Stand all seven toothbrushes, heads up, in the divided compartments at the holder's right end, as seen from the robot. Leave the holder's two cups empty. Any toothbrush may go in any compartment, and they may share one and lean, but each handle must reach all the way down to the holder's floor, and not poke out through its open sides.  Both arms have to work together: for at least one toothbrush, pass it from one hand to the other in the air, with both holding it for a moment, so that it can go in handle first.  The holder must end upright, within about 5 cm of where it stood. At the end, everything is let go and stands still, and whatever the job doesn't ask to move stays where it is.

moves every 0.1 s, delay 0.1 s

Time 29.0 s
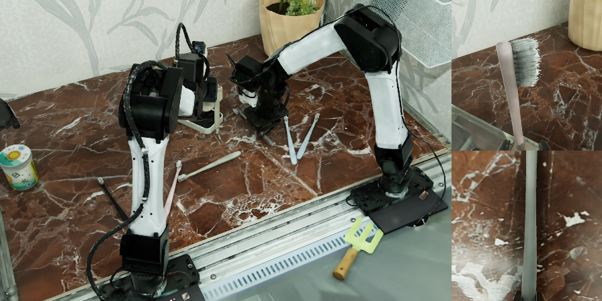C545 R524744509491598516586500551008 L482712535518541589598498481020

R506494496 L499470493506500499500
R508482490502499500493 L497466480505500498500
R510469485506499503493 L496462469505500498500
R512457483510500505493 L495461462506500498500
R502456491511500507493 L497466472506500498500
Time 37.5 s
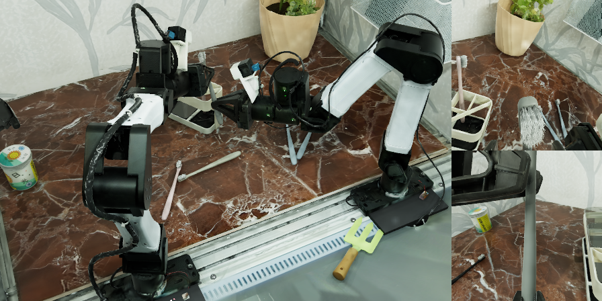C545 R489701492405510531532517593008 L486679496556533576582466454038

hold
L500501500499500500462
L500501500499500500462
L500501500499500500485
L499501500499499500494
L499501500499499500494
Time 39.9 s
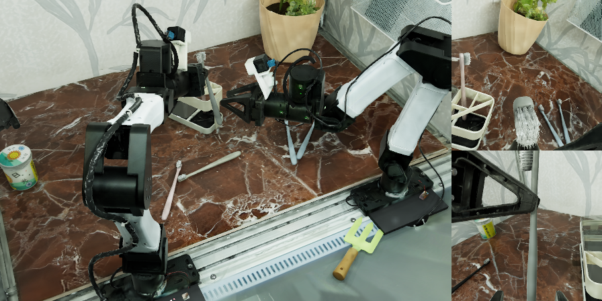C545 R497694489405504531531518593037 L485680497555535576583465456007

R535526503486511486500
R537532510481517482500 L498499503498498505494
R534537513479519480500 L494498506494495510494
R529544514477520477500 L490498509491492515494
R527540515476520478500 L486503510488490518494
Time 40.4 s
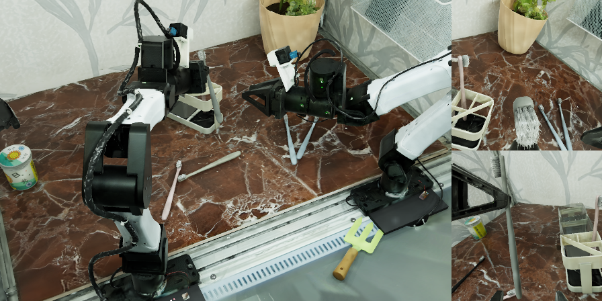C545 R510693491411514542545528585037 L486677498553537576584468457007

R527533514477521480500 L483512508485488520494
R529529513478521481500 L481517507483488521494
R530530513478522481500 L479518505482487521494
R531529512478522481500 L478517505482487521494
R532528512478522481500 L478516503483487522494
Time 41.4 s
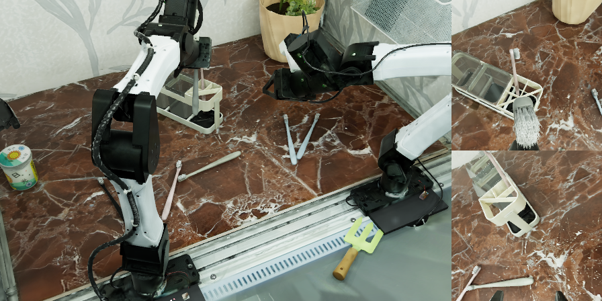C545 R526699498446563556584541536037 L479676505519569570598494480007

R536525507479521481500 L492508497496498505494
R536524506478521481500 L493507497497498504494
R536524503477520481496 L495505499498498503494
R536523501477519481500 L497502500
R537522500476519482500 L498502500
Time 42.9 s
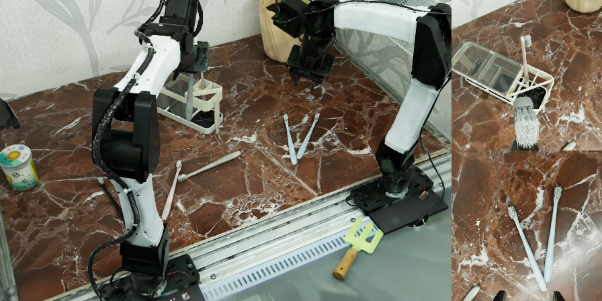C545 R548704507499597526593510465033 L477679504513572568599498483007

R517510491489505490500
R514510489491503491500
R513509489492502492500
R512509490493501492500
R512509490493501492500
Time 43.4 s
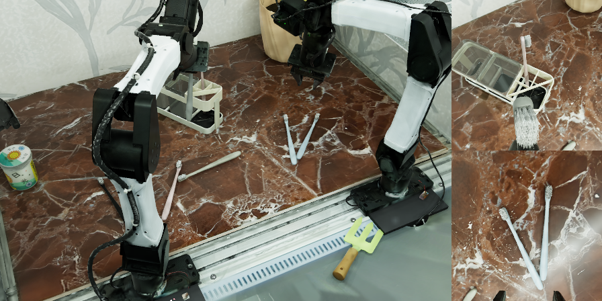C545 R550705507502598521592506462033 L477679504513572568599498483007

R510508492494501493500
R508505494496501495500
R506502496498501497500
R503500498
hold
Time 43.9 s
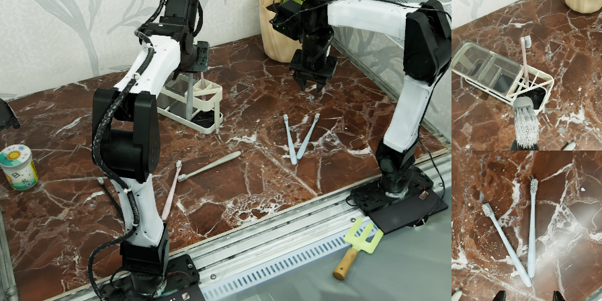C545 R552707505508598516592498461033 L477679504513572568599498483007

hold
hold
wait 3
R501505504499500502500 L503497515507500499494
R501511507498499503500 L506494529513500499494
R502516509497499505500 L508492541519501498494
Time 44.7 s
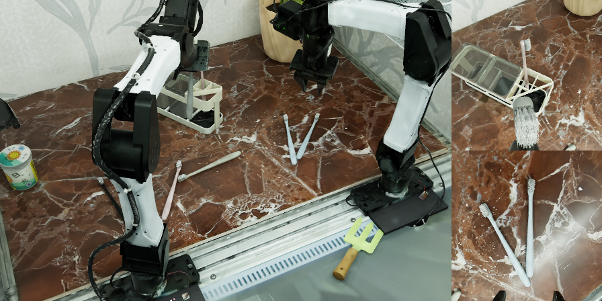C545 R553707506509598515591498459033 L477678506514570570599498483007

R500521507495497505500 L510492548521501498494
R499523505494496506500 L510493552523501499494
R497523506495496506500 L510490553524500499494
R497523505495496507500 L510487553526500499494
R497523506495495507500 L510484552527500499494
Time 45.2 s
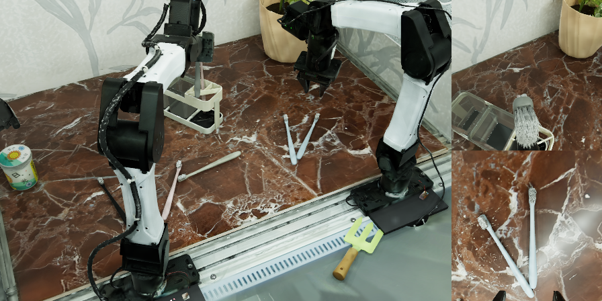C545 R555712509504599512590501457033 L480676522516550585598498482007

R497523506495495507500 L507491537520500499494
R497523506495495507500 L504497522513500500494
R496523505495495508500 L502504510507500500494
R496523505495496508500 L501509506505500501494
R497523505495496508500 L501518505
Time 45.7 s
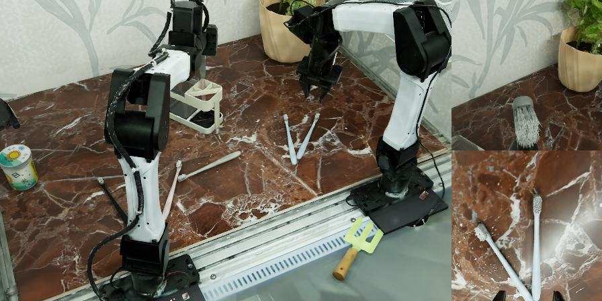C545 R556719513497600507590505457033 L482674532517533593598500482007

R497522505495495508500 L501524504
R497522505495495508500 L501530504
R496522505495495508500 L501534504
R496522505495495508500 L503540504
R497522504495495508500 L504543503
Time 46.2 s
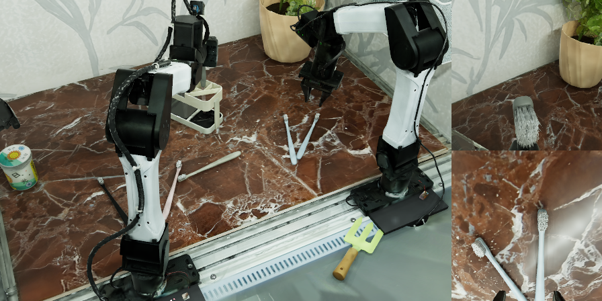C545 R557726516491600502590509457033 L483681532517532593598500482007

R498529498492496504500 L505544503500500502494
R499533492489496501500 L505540503
R498532488489496499500 L504529504501499501494
R499526488490497499500 L504523504501499501494
R500519489493497500500 L503519504
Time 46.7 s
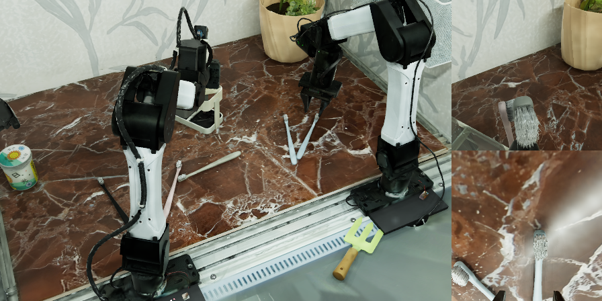C545 R558736517491599492590505458033 L484698532517535592598500481007

R500516490494497500500 L503520503500499502494
R500515490494498500500 L502521502
R500512490495498501500 L502517502
R500512490495498501500 L501516501498500502494
R500511490495498501500 L501516501
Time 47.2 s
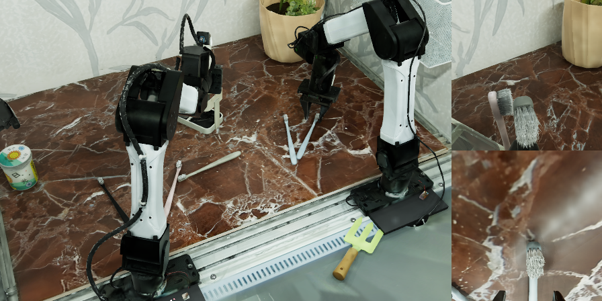C545 R558740516493599487591501458033 L485702532517534592598501482007

R500514489494498500500 L501518501
R501515488493498500500 L501521501497500502494
R501514488493498500500 L501521501497500502494
R500510489495498501500 L501518501498500502494
R500507490496498501500 L501514500
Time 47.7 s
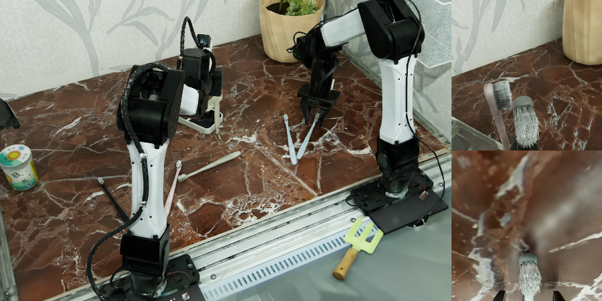C545 R559743515495598483591497458033 L485704533517535592598501482007

R499505491497498502500 L501512500
R499505491496498502500 L501512500
R499505491496498502500 L501512500
R499505491496498502500 L501512500
R500505491497498501500 L501511500
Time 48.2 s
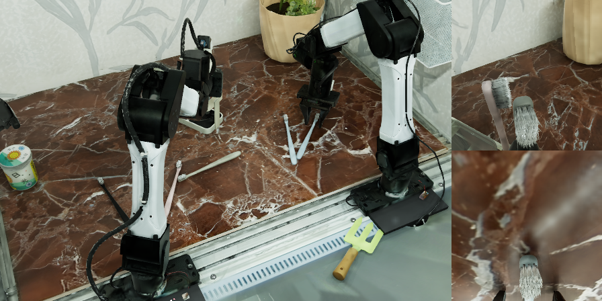C545 R559743514495598482591497458033 L485705533517535592598501482007

R500504493 L500507500
R501504493 L500506499
R501504494 L500506499
R501504494 L499506499
R502503494 L499506499
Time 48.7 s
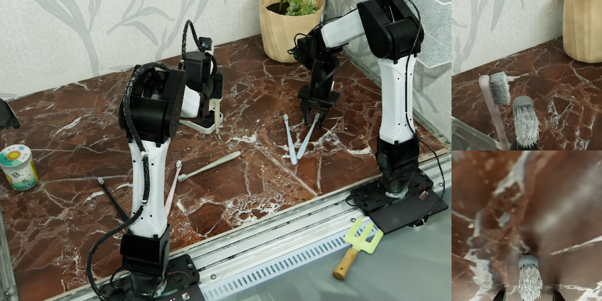C545 R559744514493598482591498459033 L485706533516535592598502482007

R502503494 L500506499
R502503495 L499506499
R502503494 L499505499
R502503494 L499505499
R502503495 L499505499
R502503495 L499505498
R502503495498500499467 L499505499498500500515
R502503495498500499467 L500505498498500500515
R502503495498500499488 L500504499498500500512
R502503496499500499494 L501493501
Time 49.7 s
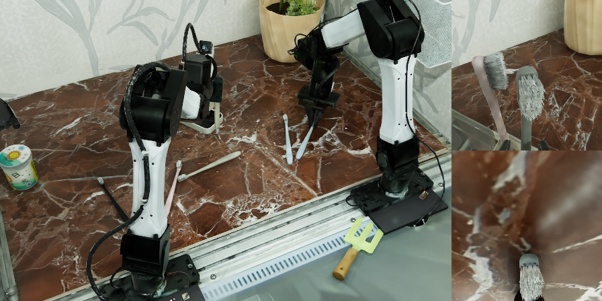C545 R558744514492598481591499459007 L485711532516539591598503482020

R503503496499500498494 L501482504505500499500
R503503496499500498494 L501481504506500498500
R503498496 L500474500506500498500
R502493496 L500468495505500499500
R501480496503499497494 L498465480505500499500
R500467497508499495494 L495466466504500499500
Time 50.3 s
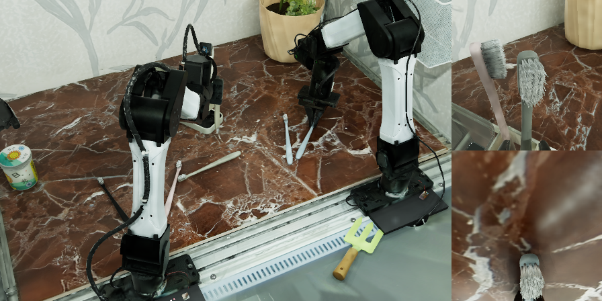C545 R558744513492598481591499459007 L485709531516540590598503482020

R499454499513498494494 L493474457
R499457504514499496494 L496483468
R497458506515499496494 L490490471496497498500
R493458507516497496494 L484496469491494498500
R489455508517495497494 L478499463488493497500
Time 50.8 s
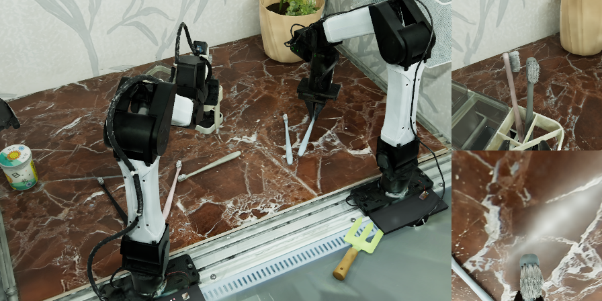C545 R557734511498599489593498464007 L482701518516538591598502482020

R482452510520493500494 L473500460486491496500
R480453511520491501494 L469505461483489495500
R481460509518492502494 L469511466482489496500
R479461509517490503494 L468515464480488496500
R478461510518489504494 L468516461479488495500
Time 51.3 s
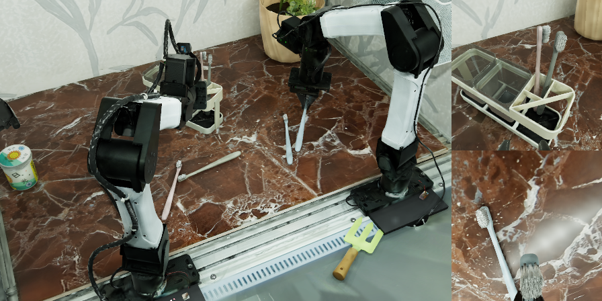C545 R551724510499600504597502477007 L473699506509550586600497491020

R478462511517489504494 L471511465482489495500
R476460511518487505494 L471507464482489495505
R474459511519486506494 L472505464481489495505
R477461511518488506494 L476502468484490495500
R474458511519487507494 L475500466484490494500
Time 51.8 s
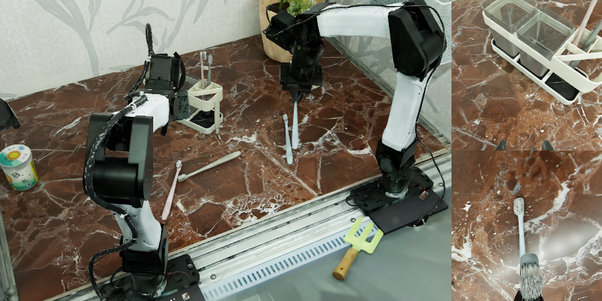C545 R544717510496599514600505494007 L461703493499568573600493507025

R473456512520486507494 L474502463482490494500
R474458513519488507494 L477501467484491494500
R472456513519487508494 L478501465484491494500
R471455513520486509494 L477502461482490494500
R473456512519488509494 L480500465484491494500
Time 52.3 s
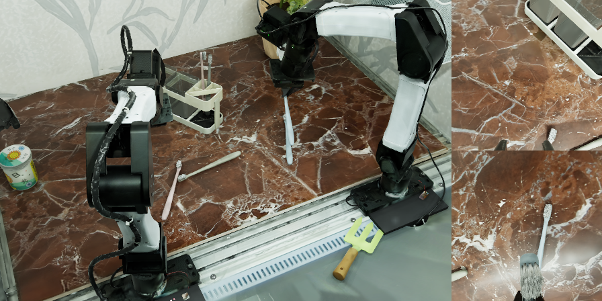C545 R536711510491597524599506514007 L450705482495581558597492521025

R472454511519487510494 L479499463484491494500
R470452511520486510494 L478500460483491494500
R472453511519487510494 L480500463484492495500
R470451510519487511494 L480500462484492495505
R470449510520486511494 L480501460482493494505
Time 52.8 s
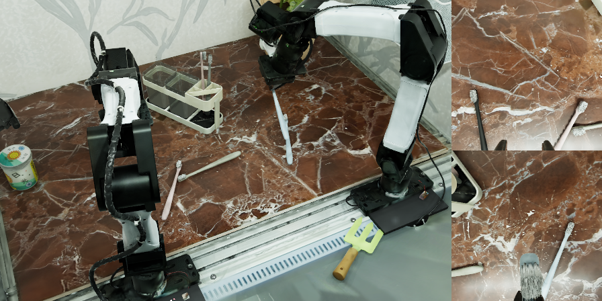C545 R528706510482593533594507533007 L439706470492591541593492536026

R471450510519488511494 L480502463483493495500
R469448509519487512494 L480503462482493494500
R469447509519487512494 L481505460481494494500
R470447509518487512494 L481504461482494494500
R468446508519486513494 L491502472487497495500
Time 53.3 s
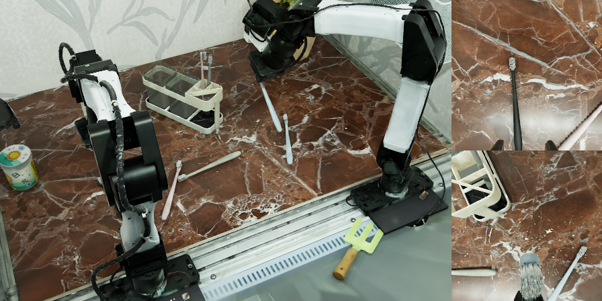C545 R520699511472588539586505551007 L428707458492597523587496549029

R468446508519487513494 L500500482491500496500
R469448507518487512494 L504499489495501497500
R476453508515492512494 L503498492496501498500
R478455508514494511494 L502498494497501498500
R480459507512495510494 L502498494497500498500
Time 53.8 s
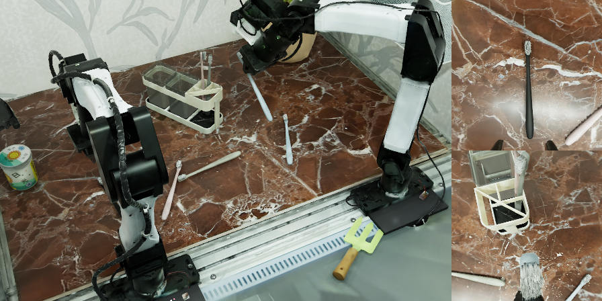C545 R512692511461582543576502565007 L426707454494599515586497551029

R479458507512494511494 L501499495
R479460507511495511494 L501500497
R481463507510496510494 L501500498
R481464506510496510494
R480464506510496510494
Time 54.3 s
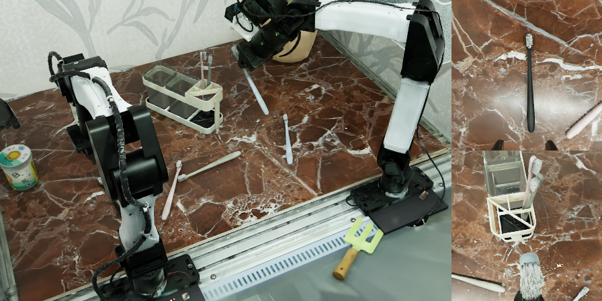C545 R508688512457578544571499571007 L427707452496599513586497551029

R480464505509496510494
R482466506508497510494
R485468506507499510494
R487470505506500510494
R488470505506500510494
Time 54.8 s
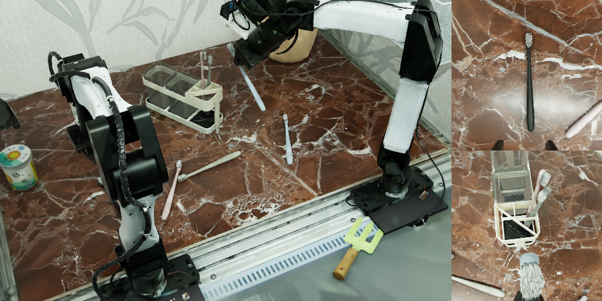C545 R506686512454577545567497574007 L427707452496599513586497551029

R488470505506500510494
R488470505506500510494
R490474505505501509494
R494481504504501507494
R498490503502501504494
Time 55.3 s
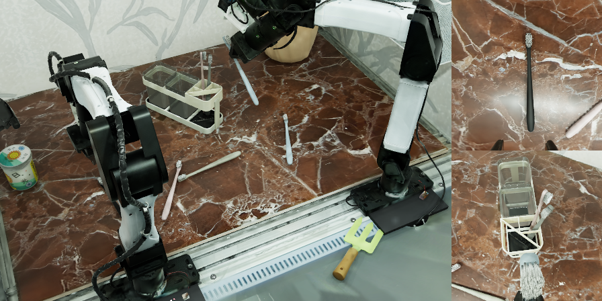C545 R503681513449572547567499574007 L427707452496599513586497551029

R501494501
R502496500
R503497500
R503497500
R502497499
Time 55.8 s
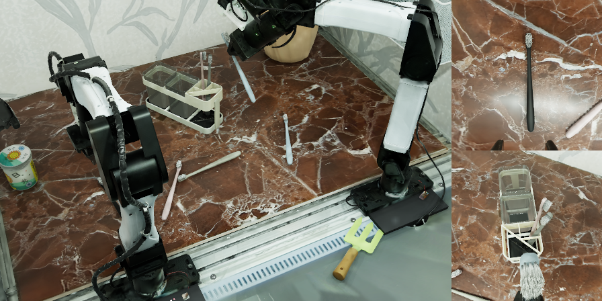C545 R502680514448570548567499574007 L427707452496599513586497551029

R502498500
hold
hold
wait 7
R490499508505500504494 L499506503
R479497518509500510494 L498511505498500499500
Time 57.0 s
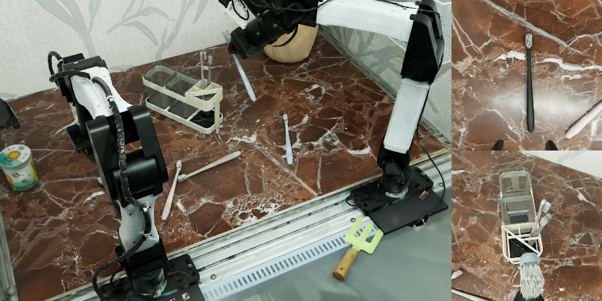C545 R502678513447569549567499574007 L427707452496599513586497551029

R470495527514500514494 L497516507497499498500
R465496531516500516494 L497520506496499497500
R462494535517500518494 L498521506496499497500
R460495537518500518494 L498520506496499497500
R459497537518500518494 L499522506496499496500
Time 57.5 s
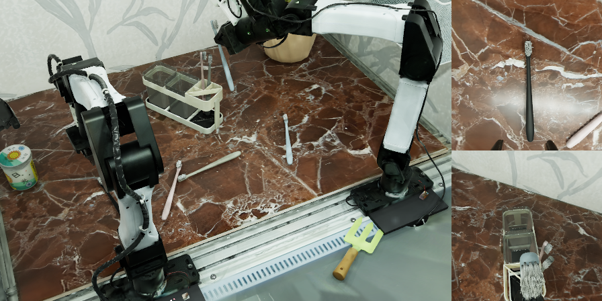C545 R493675522436551558567501574007 L425711455497599511586497551029

R459496536519500518494 L499523505495499496500
R470500526514500514494 L499522505496498496500
R482504516510500509494 L499522504496498496500
R492510508506500505494 L499521504496498496500
R495515506504500502494 L499522504495498496500
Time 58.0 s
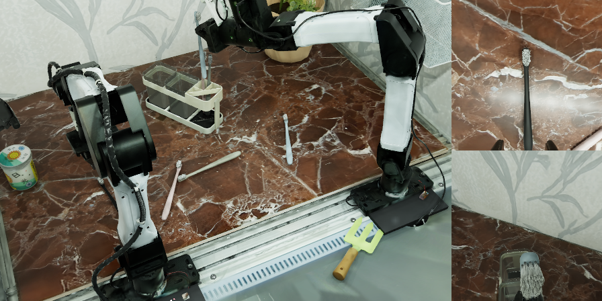C545 R482675531429530564567500574007 L424718459501600507585496552029

R496524505 L499522505495498496500
R497529505 L499521505495498497500
R497537505 L498519506496498497500
R497543504 L498517507497498497500
R496550504 L498518507497498497500
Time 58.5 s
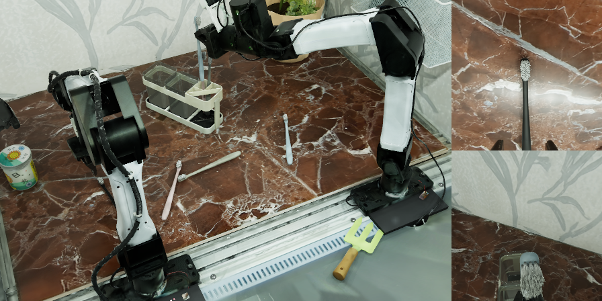C545 R481680531428528564567500574007 L423726461504600502585496553029

R496553503 L498518507496498497500
R495552502 L501526500492498495500
R496547501501501499494 L504531495490498494500
R496535501 L506529491489498494500
R496529501501501500494 L506524490490498494500
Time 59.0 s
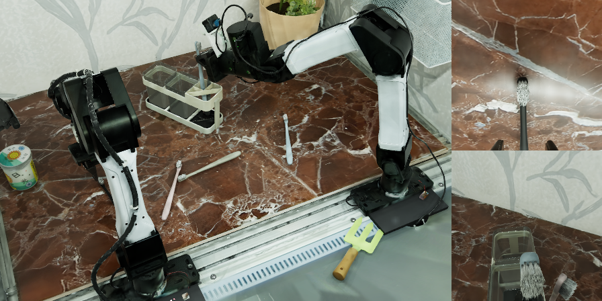C545 R481697531430531564567499574007 L422735463508600495584496554029

R497526502 L506519490492499495500
R497528501500500499494 L506516491493499496500
R498530499 L505513492494499497500
R498528499 L505513491494499497500
R499525499499500498494 L506513490493499496500
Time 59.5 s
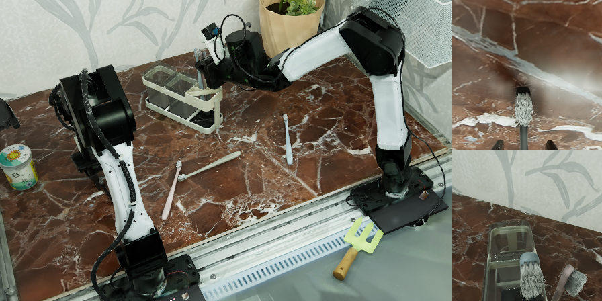C545 R481702532430529565568499573007 L423740462512599488584496554029

R499524499 L506514489493499496500
R499524498499500497494 L507514489493499496500
R499526498498500497494 L506513489493499496500
R499526498498500497494 L506511490494499497500
R500523498499500497494 L506508491494499497500
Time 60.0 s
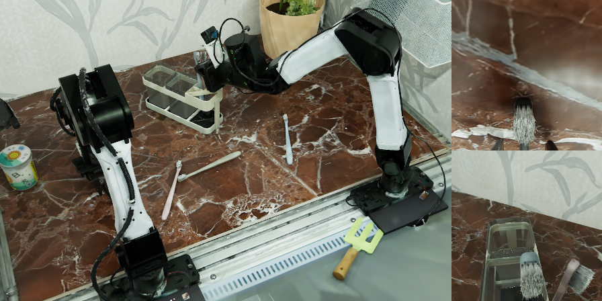C545 R480705532430530565568499573007 L423744460514598485584497554029

R500520498 L505506492495499497500
R500518498 L505505492495499498500
R500518497 L505504492496499498500
R500519498 L505504491496499498500
R500517497 L505504491496499498500
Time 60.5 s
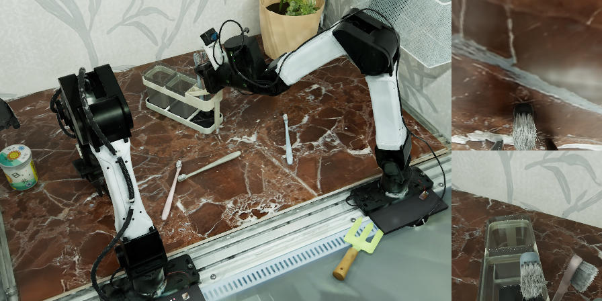C545 R480706532431531565568499573007 L423745460514598484584497555029

R500511498 L505504492496499498500
R500504499 L505503492496499498500
R500504499 L505503492496500498500
R500504499 L505503492496500498500
R500504499 L505503492496501498500
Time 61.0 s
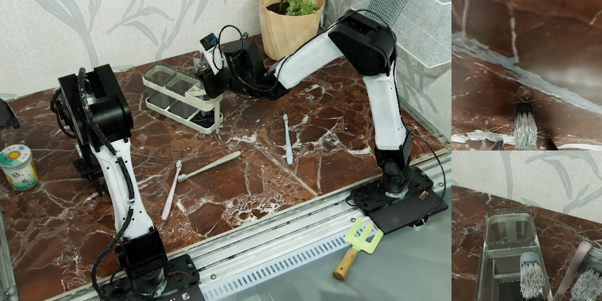C545 R480709532431531565568498573007 L423745460514598484583497556029

R500504499 L504503493496501498500
R500504499 L504503493497501498500
R501504499 L504503493497501498500
R501504499 L504503493497501498500
R501504499 L504503493497501498500
R500503499 L504503493497501498500
R501503499 L504503494497501498500
R501503499 L504503494497501499500
R500503499 L503503494
R500503499 L503503494
R500503499 L503503494
R500503499 L503503494
R500503499 L503503494
R501503499 L503503494
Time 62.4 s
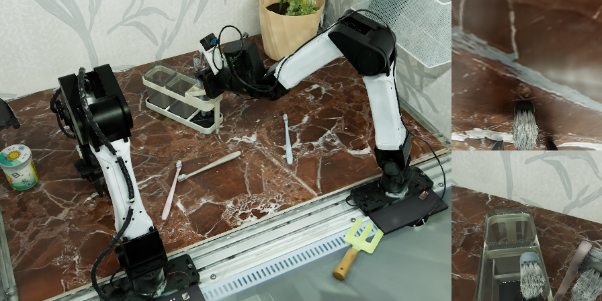C545 R480709532431531565568498573007 L424745460515597483583497556029

R501503499 L503503494
R500503500499500499515 L503503494498501499471
R500503500499500499515 L503503494498501499471
R500502500499499499511 L502503497499501499489
R499492501501500503500 L501503497499500500494
R497483503502500506500 L501503497499501500494
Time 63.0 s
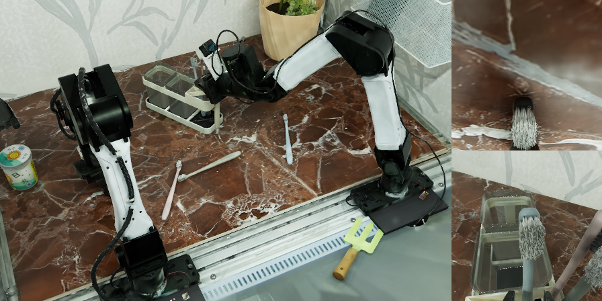C545 R481714531433537564568496573020 L425745459517597482583496556007

R497482503503500506500 L500503497499501500494
R501480500503500506500 L501498497
R505478497502500505500 L501493497
R517477487502500504500 L502479499503501503494
R525471479502501504500 L503465501509502506494
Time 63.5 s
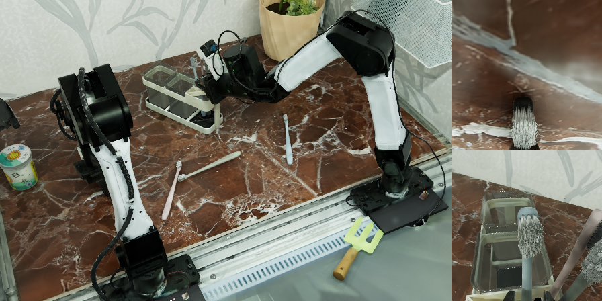C545 R482714530432536564568497573020 L425745458517596480583497556007

R530469473501501504500 L501452507515502510494
R529472477498504503500 L503441518522504512494
R532482483494508499500 L505440526525505513494
R532492489491510496500 L509446525523505512494
R532500492488511494500 L514452526522506510494
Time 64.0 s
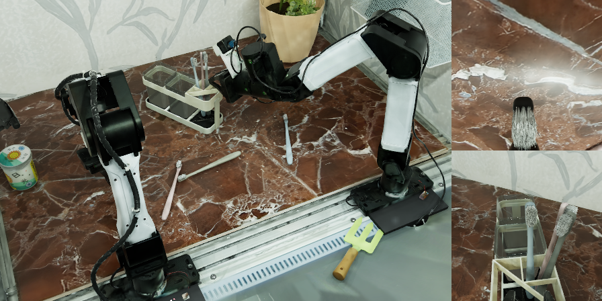C545 R491705521431534564567499574020 L429732457512599489585495552007

R532505494486512493500 L518455528522507508494
R531507495486513492500 L520456530522508508494
R529505495486513492500 L522455532523508507494
R528500496486513493500 L523454534525509507494
R526494497487513494500 L523453535526508506494
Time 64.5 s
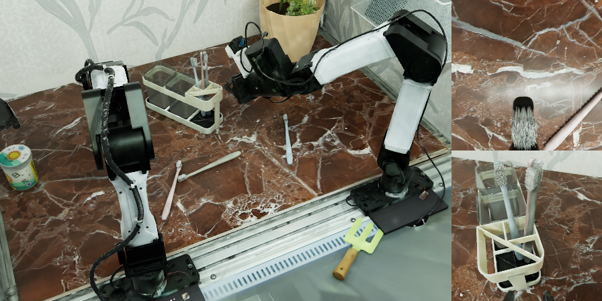C545 R502708517443552564576505565020 L440721463506600504592493539007

R526492497487513495505 L523450539528509506494
R528493497487514494505 L524447541529509506494
R528495497488513494500 L523446543529509505494
R529496497488514493500 L523443544530508505494
R530495497488514493500 L524441544531508505494
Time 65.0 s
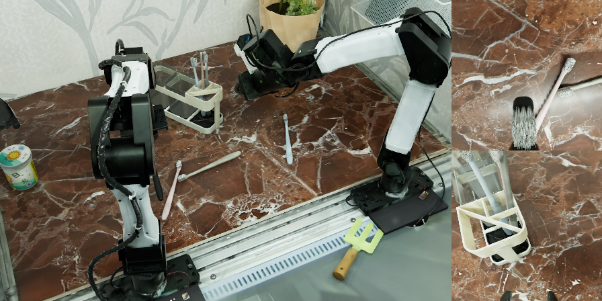C545 R509708513455566560584509554024 L452712469505598517597491523007

R529494497488513494500 L524441542531508505494
R530493497488513494500 L525438542532509504494
R532494496487513493500 L526435543533509503494
R530494495487513494500 L526434543533508503494
R529494494487512494500 L527432543533509502494
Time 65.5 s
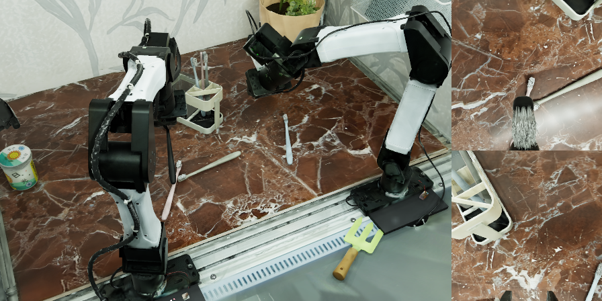C545 R518709511468578554591509541024 L464704477506595532599492507007

R523496495490509495500 L517440536529506501494
R524496495490509495500 L519438536530506501494
R524497494489509495500 L522437535530507501494
R526496494488511494500 L530430538532510501494
R520496496491509495500 L522435534529508500494
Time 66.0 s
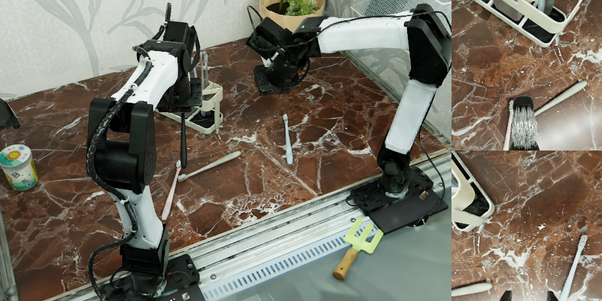C545 R525708508478586546595508530024 L473696483508589544600494495007

R521498494490509494500 L521435535529507500494
R522500494489508493500 L521438533528507500494
R520501495490507494500 L521441532527507500494
R524501494488509493505 L515446527524505499494
R526501492487510492505 L507451523521502498494
